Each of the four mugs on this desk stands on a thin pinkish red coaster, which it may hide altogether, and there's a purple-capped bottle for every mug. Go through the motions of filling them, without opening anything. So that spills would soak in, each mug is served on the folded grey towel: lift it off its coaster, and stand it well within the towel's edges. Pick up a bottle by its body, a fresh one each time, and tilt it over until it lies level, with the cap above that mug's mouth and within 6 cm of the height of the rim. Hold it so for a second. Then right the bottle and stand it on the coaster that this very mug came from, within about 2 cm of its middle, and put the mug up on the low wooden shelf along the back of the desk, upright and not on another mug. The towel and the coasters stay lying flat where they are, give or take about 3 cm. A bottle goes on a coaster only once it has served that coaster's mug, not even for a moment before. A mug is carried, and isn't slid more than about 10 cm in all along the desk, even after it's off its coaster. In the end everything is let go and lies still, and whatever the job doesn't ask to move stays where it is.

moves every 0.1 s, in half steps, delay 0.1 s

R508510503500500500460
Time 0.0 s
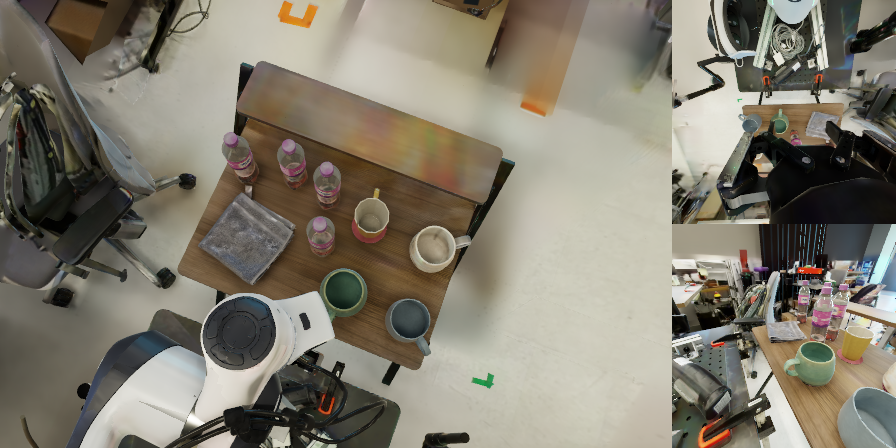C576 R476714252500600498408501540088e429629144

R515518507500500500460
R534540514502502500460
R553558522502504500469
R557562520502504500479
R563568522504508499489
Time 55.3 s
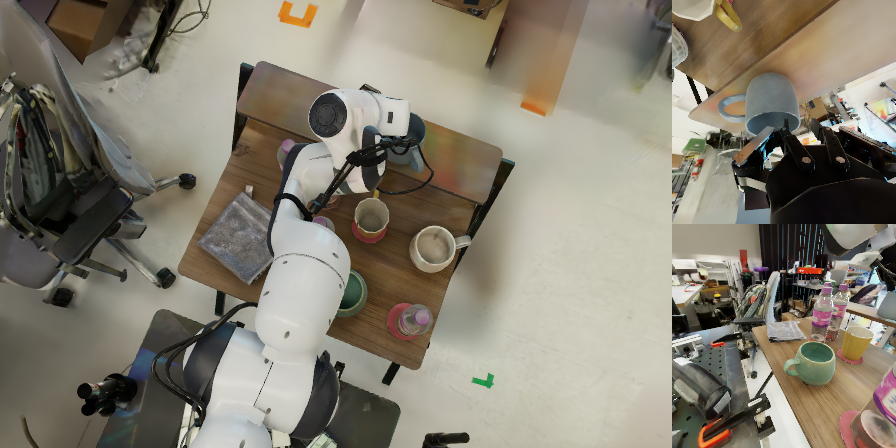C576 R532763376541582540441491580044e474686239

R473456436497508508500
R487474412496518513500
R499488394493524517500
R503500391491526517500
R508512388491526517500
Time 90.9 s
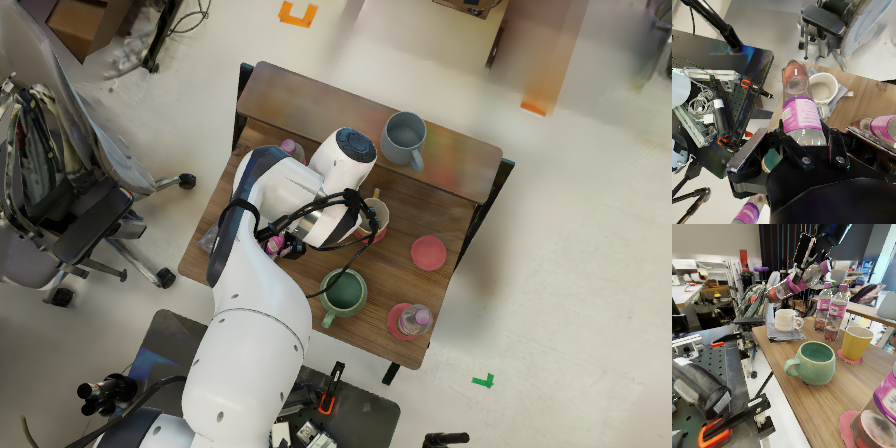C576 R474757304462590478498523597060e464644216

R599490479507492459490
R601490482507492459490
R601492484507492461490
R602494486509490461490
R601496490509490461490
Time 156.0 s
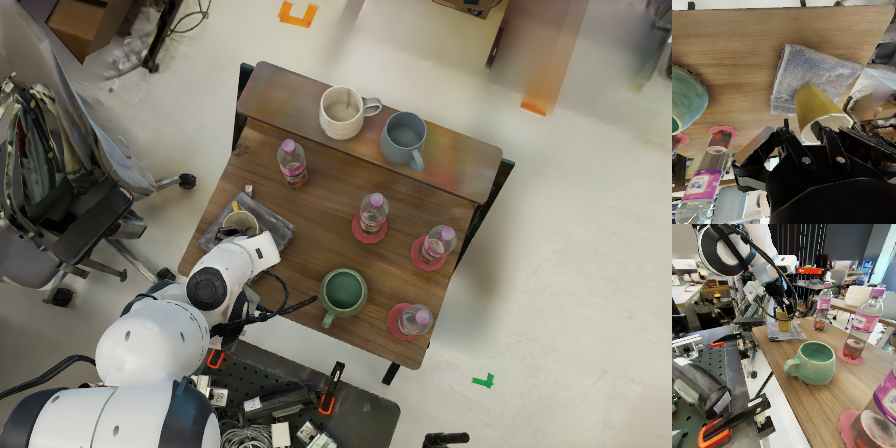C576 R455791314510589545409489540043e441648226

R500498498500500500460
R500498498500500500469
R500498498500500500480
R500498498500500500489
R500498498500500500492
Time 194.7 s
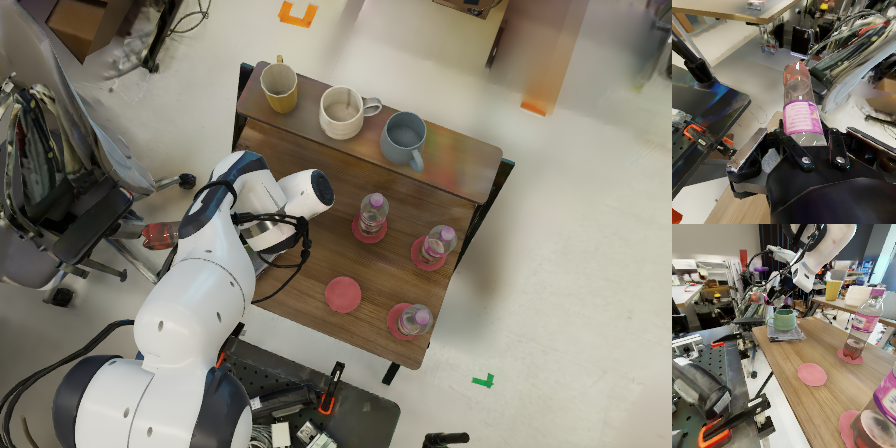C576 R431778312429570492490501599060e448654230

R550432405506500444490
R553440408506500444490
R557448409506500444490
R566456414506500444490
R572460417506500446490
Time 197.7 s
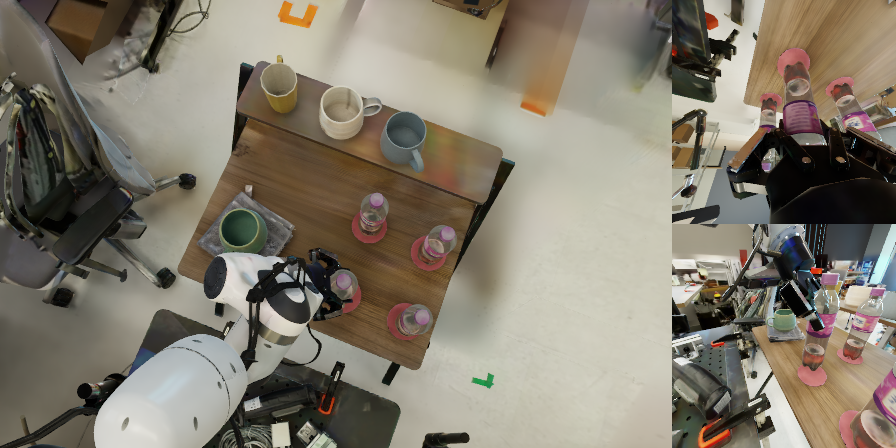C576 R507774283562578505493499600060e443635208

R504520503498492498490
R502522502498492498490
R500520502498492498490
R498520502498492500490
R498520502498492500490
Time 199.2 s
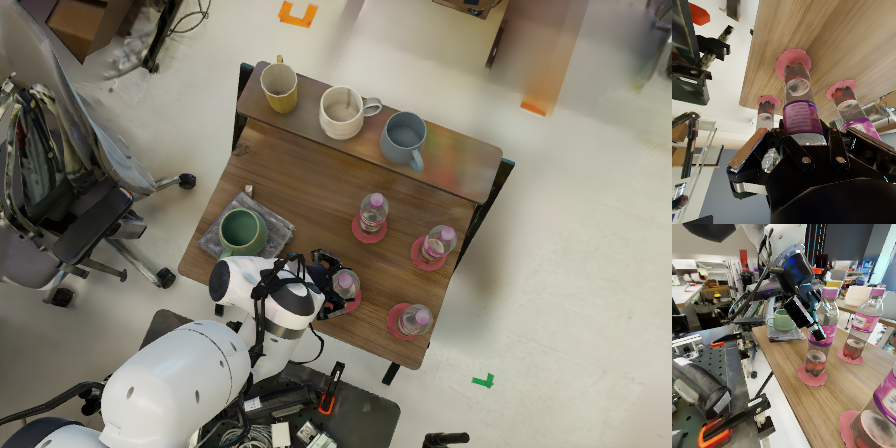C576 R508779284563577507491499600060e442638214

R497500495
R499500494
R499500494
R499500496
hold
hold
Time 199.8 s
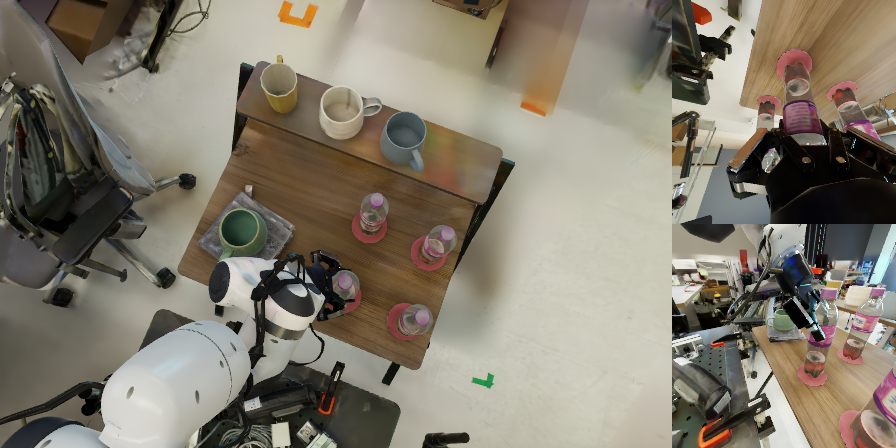C576 R508779283563577506490500600060e442638214

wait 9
R500502500
R500508500
R500510498500500500529
R500510498500500500529
R500508500500500500529
R500504500500500500521
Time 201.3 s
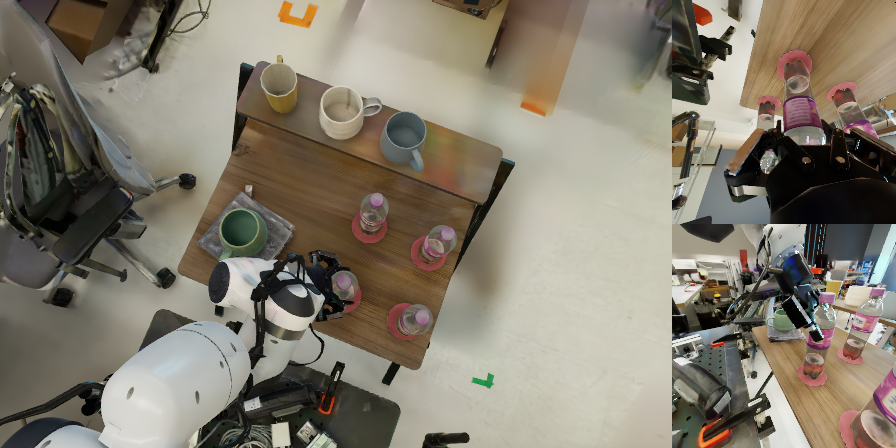C576 R508779283563578507490500599072e442638214

R492494499500500500512
R484484497
R462466495
R443450490
R431442486
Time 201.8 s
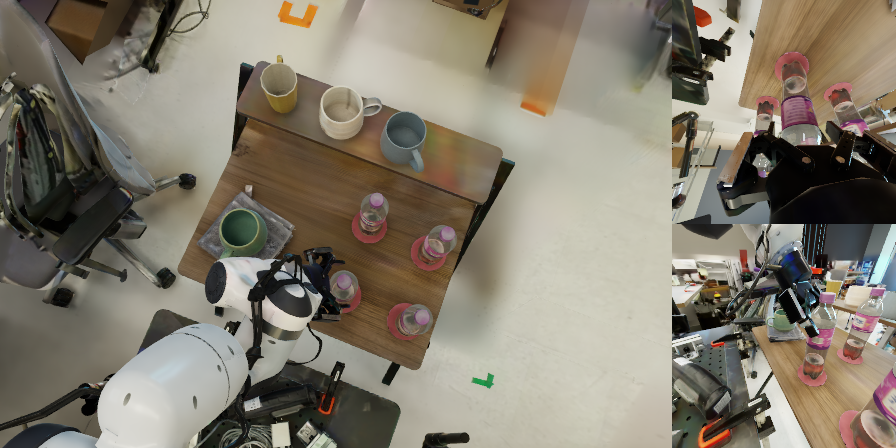C576 R505777284562578508489499599088e442637212

R426440483
R419452489494496499500
R413464499490488498500
R438480497490490498500
R438494507488488498500
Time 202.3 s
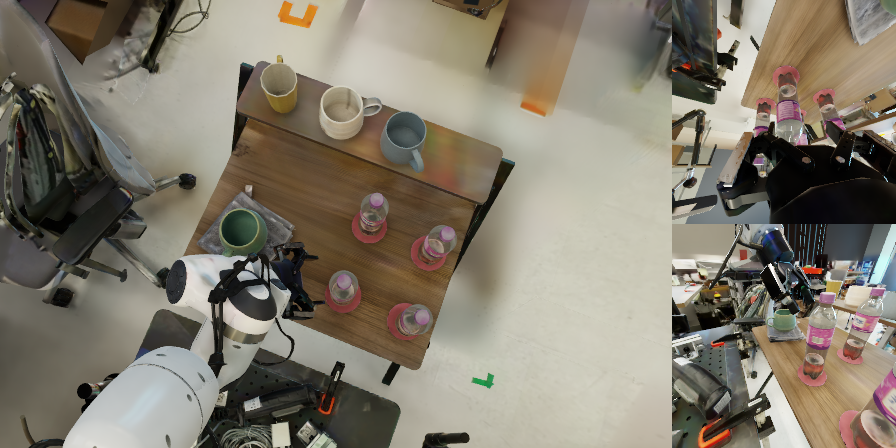C576 R491769285562578510484499599088e441632202

R436504515486484498500
R429510522486480498500
R423516531484478497460
R420520538485478495460
R423526545485480495460
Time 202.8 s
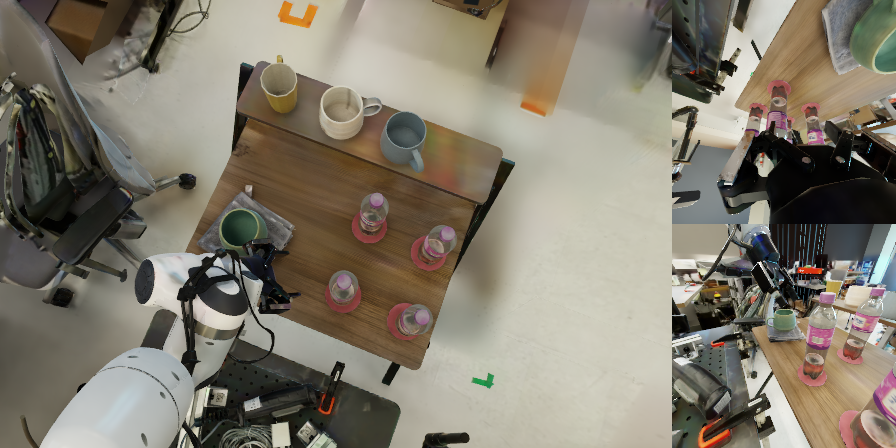C576 R479769288559579514472504596085e439631200

R426532552485480493469
R427540556485480493479
R429544556485480493489
R429548556483478493500
R434550553483480493500
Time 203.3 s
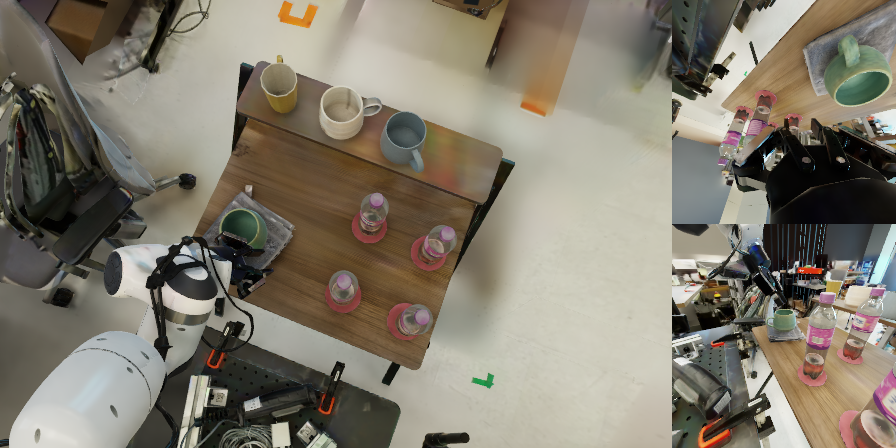C576 R462772296556581518456511589044e433634205

R441548548485482493500
R456542539487488494500
R464538532489490494500
R471534527491492494500
R473530524493494495500
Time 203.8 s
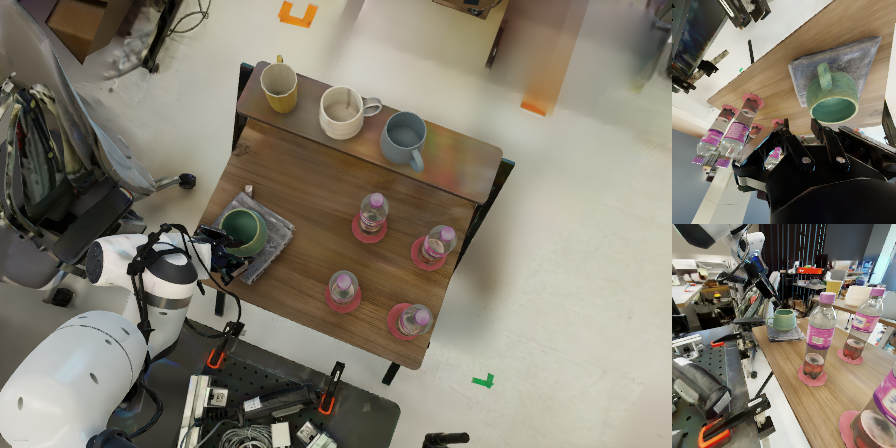C576 R452777302555581520446517582044e429637212

R476528520492496497500
R478528518492498497500
R483526515492500497500
R483526515495500495500
R483526513495502495500
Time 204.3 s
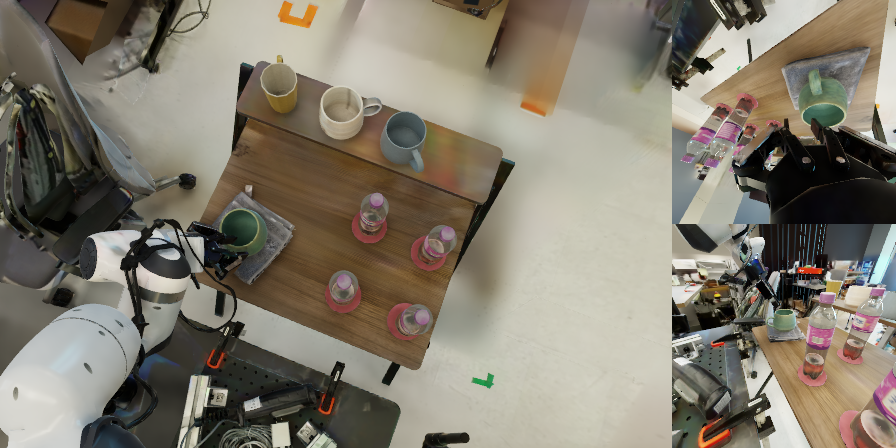C576 R448779305554581520442519579044e427639214

R483526513495502495500
R488524510495504495500
R492522509497504495500
R495520505497504495500
R497520506497504495500
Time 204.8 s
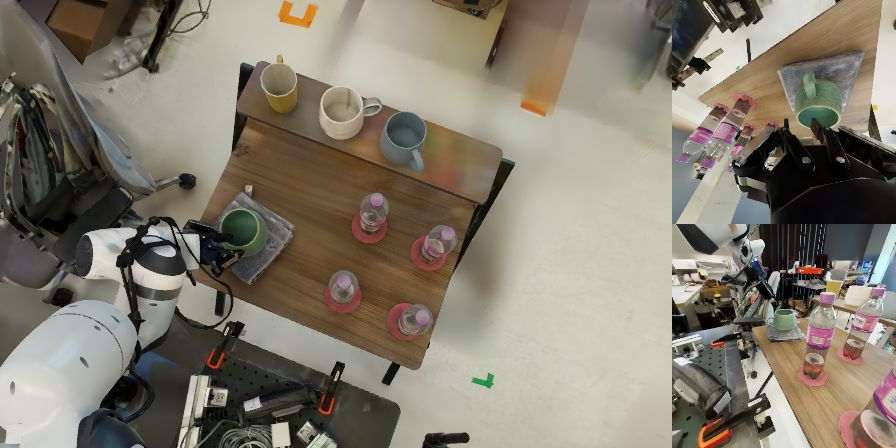C576 R446780306554581520441520579044e426640215

R497520504497504495500
R497520504497504495500
R497518504
R497514504
R499508504
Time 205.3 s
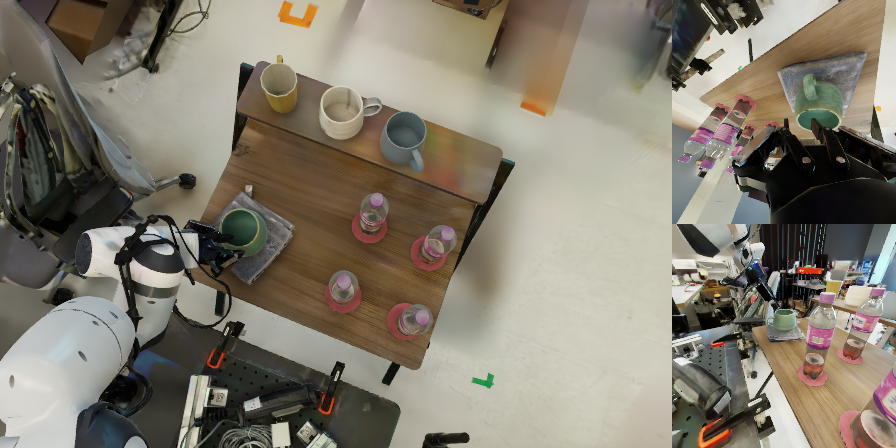C576 R445782306556581519442522579044e425641217

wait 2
R500494498
R500494498
R501496496
R501496496
R501496496
R501496496
R501496496
R501496496
R501496496
R501498496
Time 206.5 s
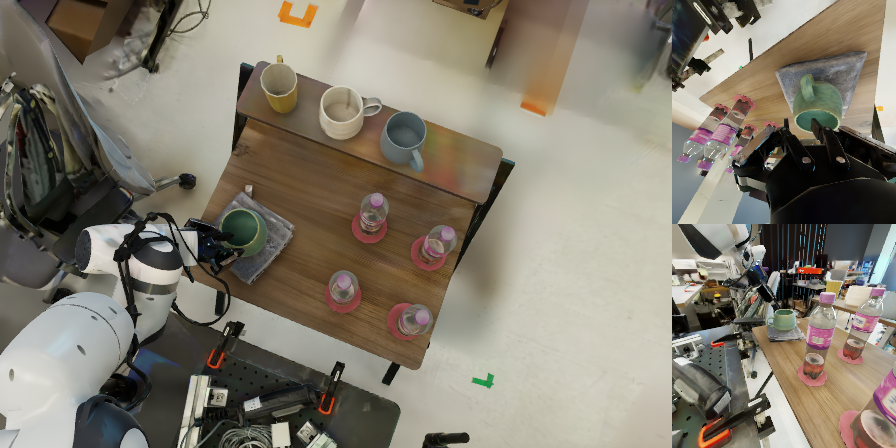C576 R445782307557580518443522579044e425643218

R501500494
R501500494
R501500494
hold
hold
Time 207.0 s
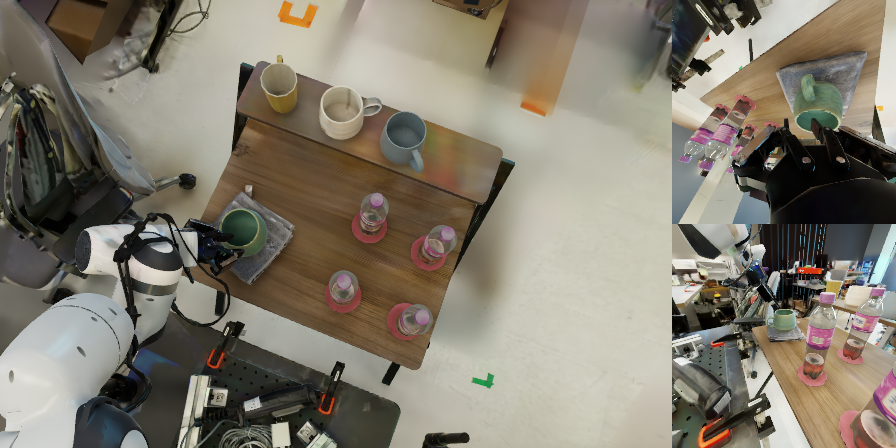C576 R445782307557580518443522579044e425642218

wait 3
R513520506
R525536509
R528542511
R532550516
R527550521
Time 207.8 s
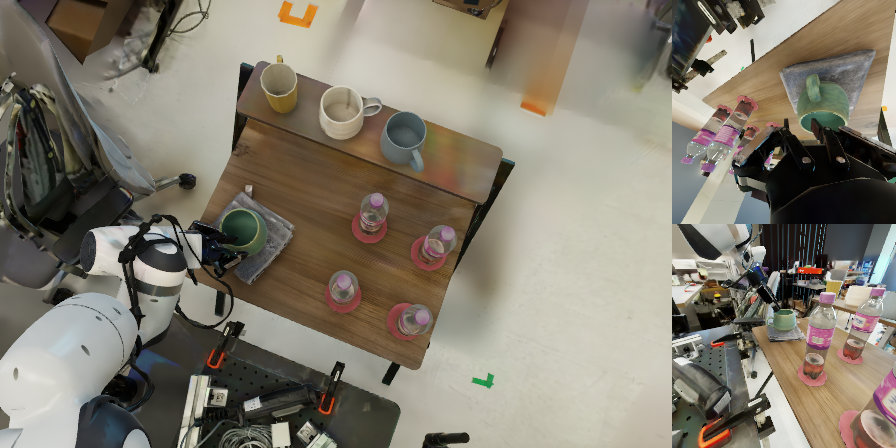C576 R448784305557580517444523580044e425643218

R522548524
R517542529
R515538531
R511532530
R509532530
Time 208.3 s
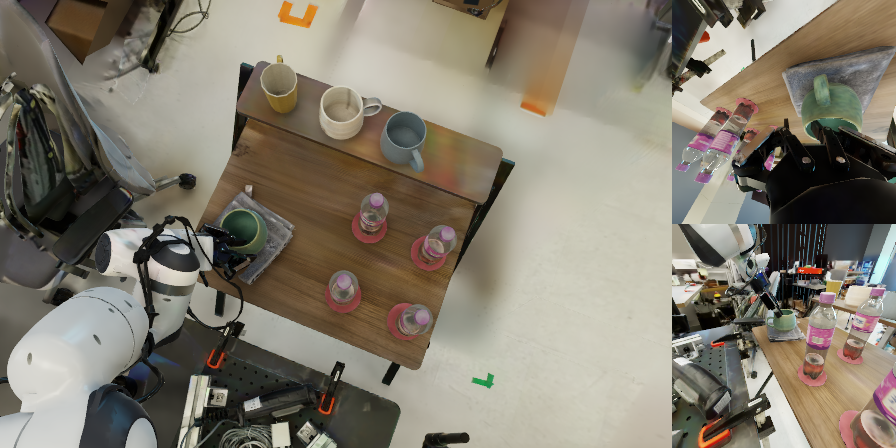C576 R452789305557581516445523580044e425645221

R511532530
R513534531
R511532528
R509528528
R505524527
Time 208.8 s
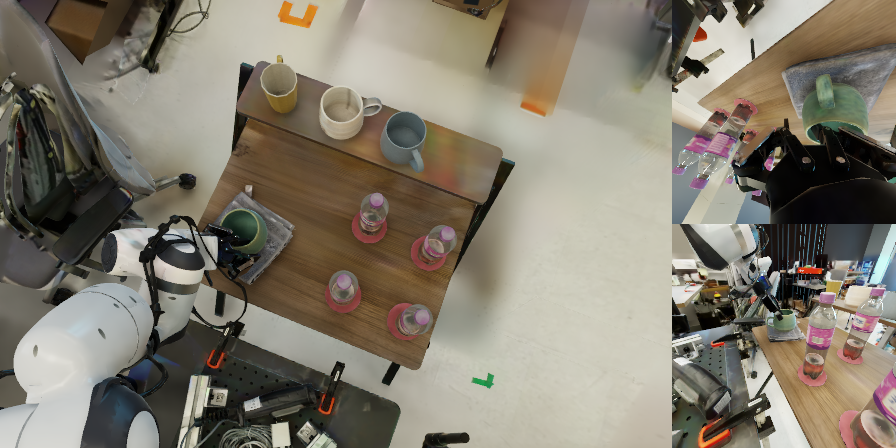C576 R453791306557580516445523580044e425647223

R503520527
R503518527
R504518523
R503514515
R501508508
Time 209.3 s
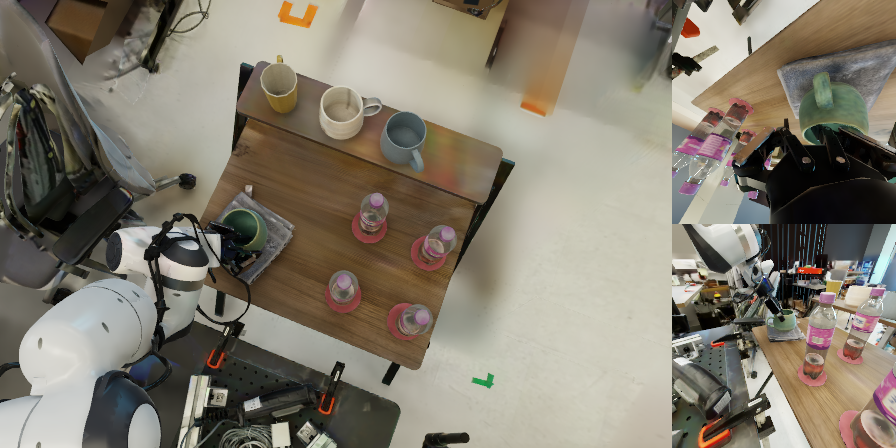C576 R454793308557581518443522579044e425649225

R499502504
hold
R498496498
R499496496
R499496496
R499496496
R499496496
R499496496
R499496496
R499496496
R499496496
R499496496
R499496496
R499496496
R499498494
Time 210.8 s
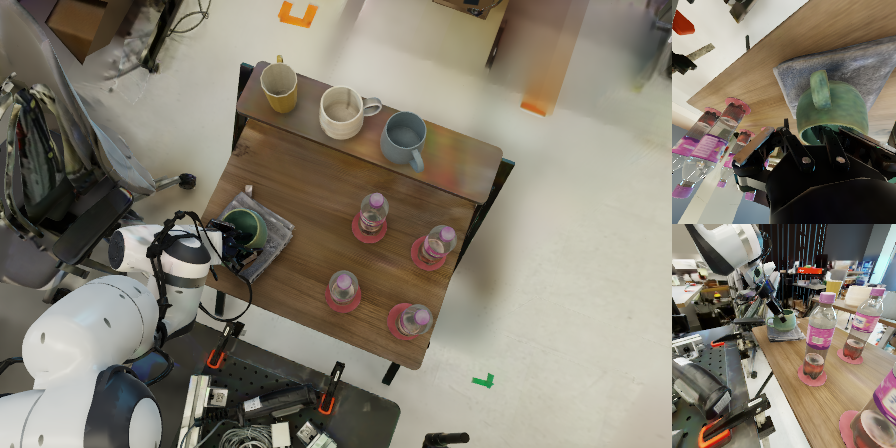C576 R454794310556580519443522579044e425650226

R499498494
R499500496
hold
hold
hold
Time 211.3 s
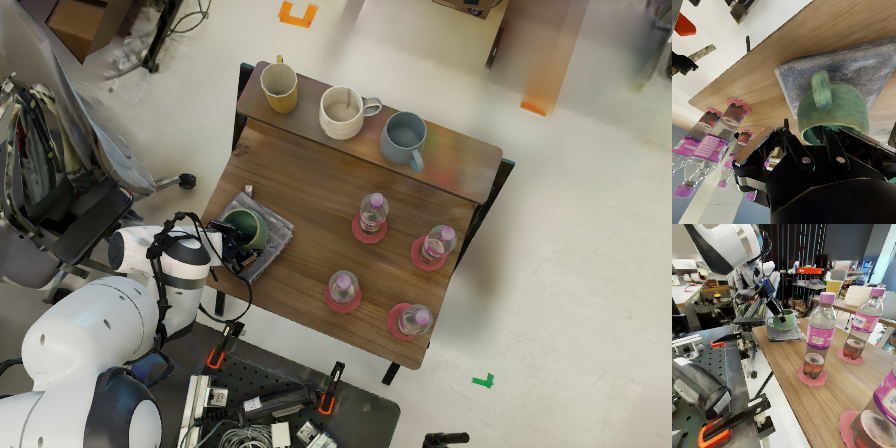C576 R454794309556581518443522579044e425650226

hold
R498500500500500500460
R498500500500500500460
R500500500500500500460
R500500500500500500469
R500500500500500500480
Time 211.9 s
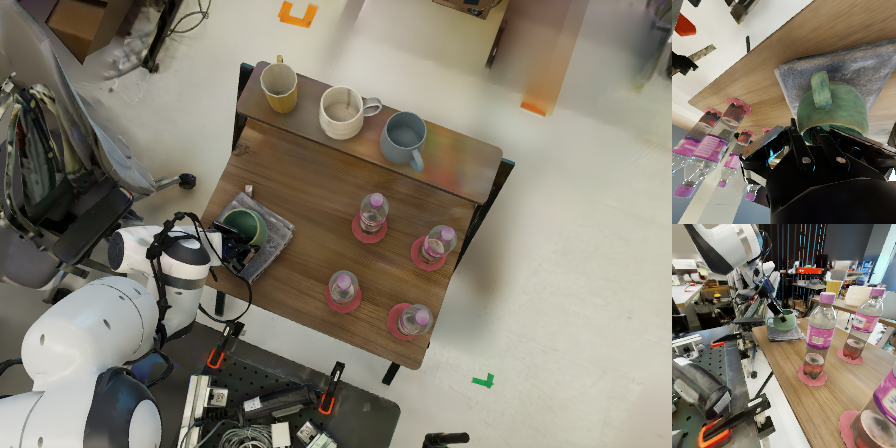C576 R454794309556581518443522579016e425650226

R500500500500500500489
R500500500500500500491
R500500500500500500491
R500500500500500500491
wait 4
R500488500
R500476500
R507448505
R514420511
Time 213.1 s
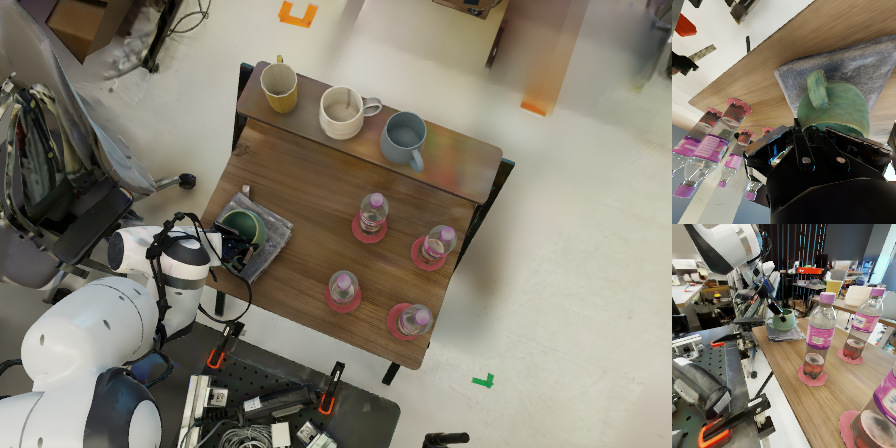C576 R453794309556581518443522579010e425649225

R540390527
R566370540
R594366552
R613370561
R626380567
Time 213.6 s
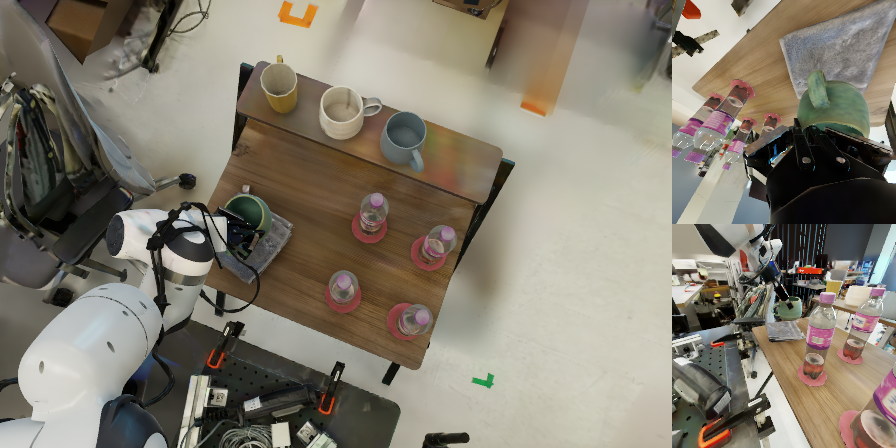C576 R461777315556581519443521579010e430643219

R629390572
R616408566
R603424559
R592434555
R567450545
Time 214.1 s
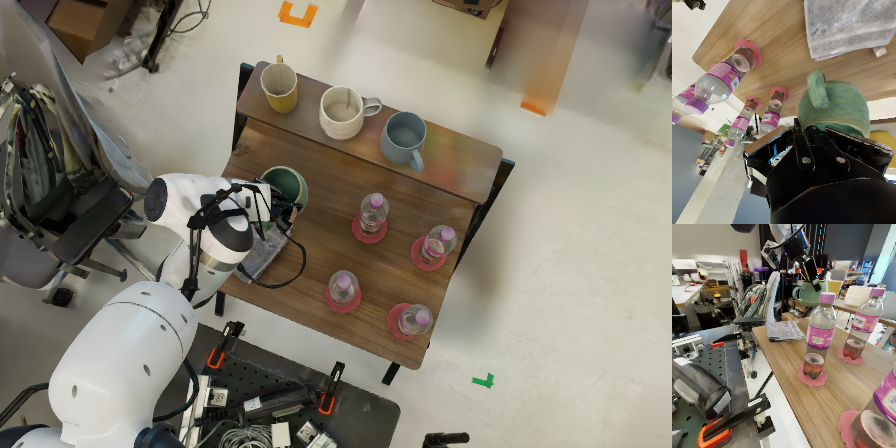C576 R482761324556581519443520580010e438640216

R567452545
R573452546
R585450550
R575458546
R581460547
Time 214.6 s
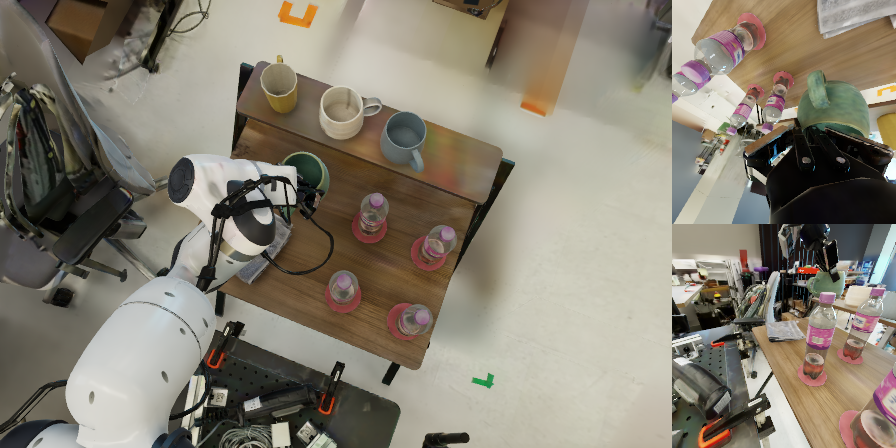C576 R493753329556581519443520579010e442640216

R583462547
R590462551
R577468546
R583468547
R585468548
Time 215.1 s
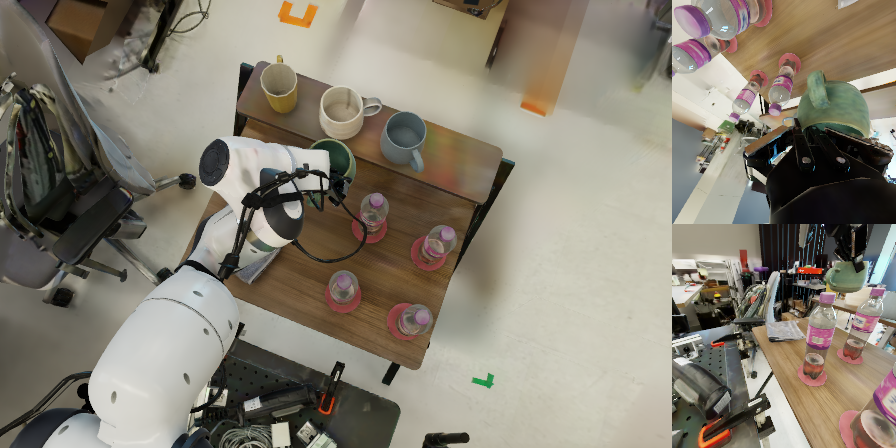C576 R507746333556581519443521580010e446641218

R592466551
R577472546
R581474545
R586476544
R593474545
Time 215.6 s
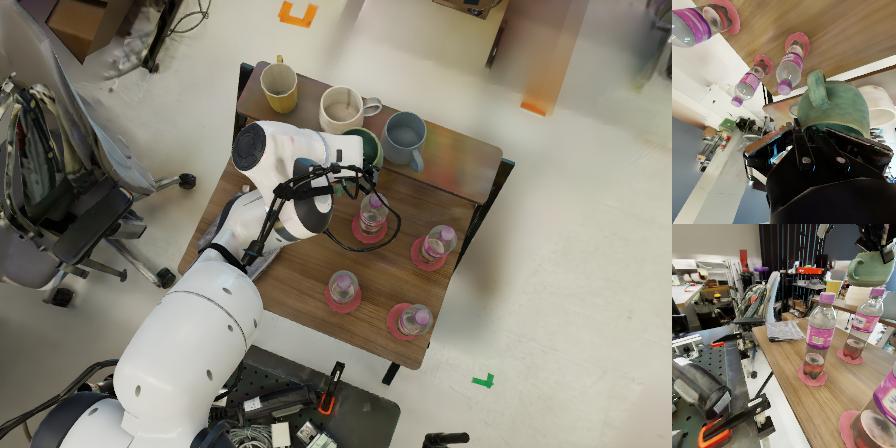C576 R520741336556581519443521580010e450644220

R582478541
R586480540
R588484540
R596484542
R582486539
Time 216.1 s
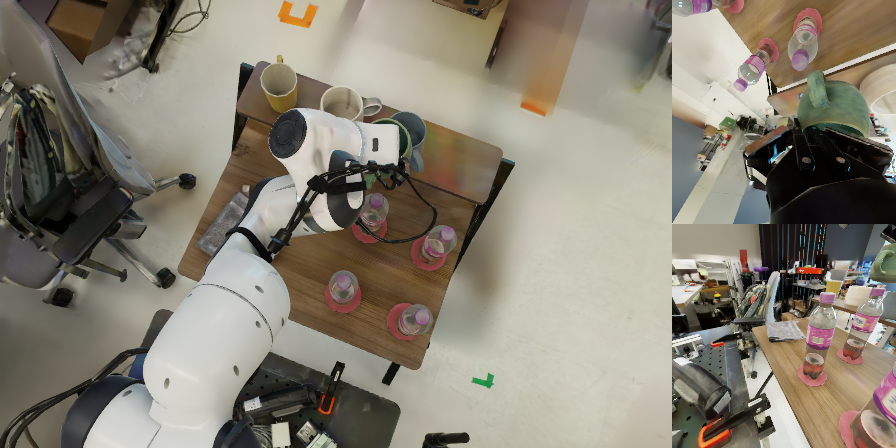C576 R534737339556581518444521580010e455648223

R589490536
R593496535
R601498535
R585498534
R590506532
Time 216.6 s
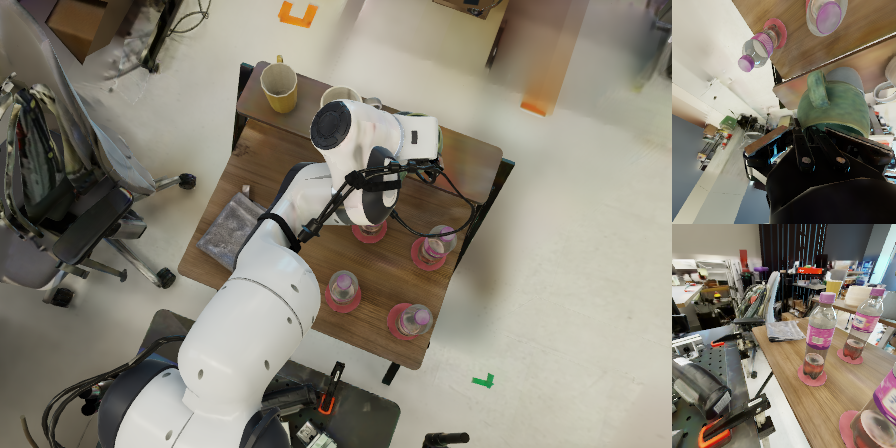C576 R549736341557580518444522580010e462653227

R590512530
R599518528
R584516527
R585528523
R583540523
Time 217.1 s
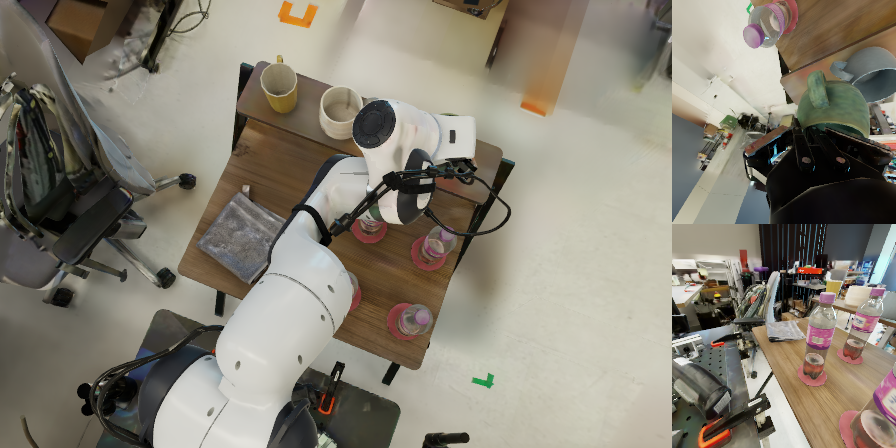C576 R564738341557580518444522580010e469661230

R584548521
R580564518
R576576518
R564574520
R549574523
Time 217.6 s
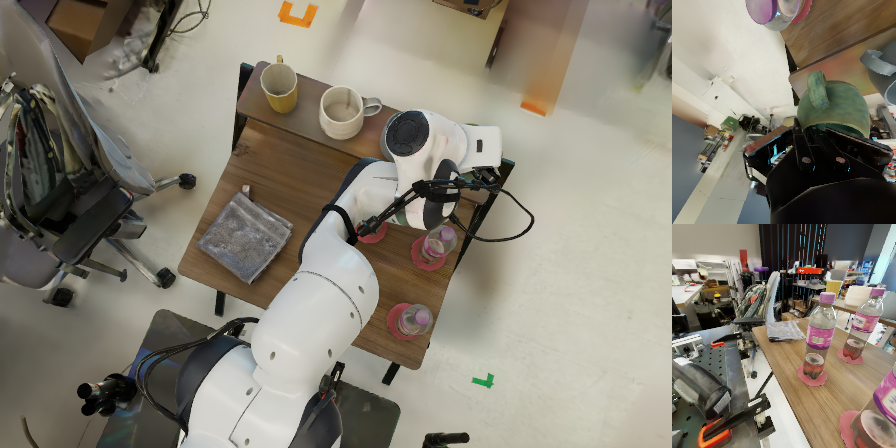C576 R576748340556581516445523580010e476671232

R538566527504494501491
R528556527504494501491
R524542527506494501491
R520534526506496499491
R518528524506496499491
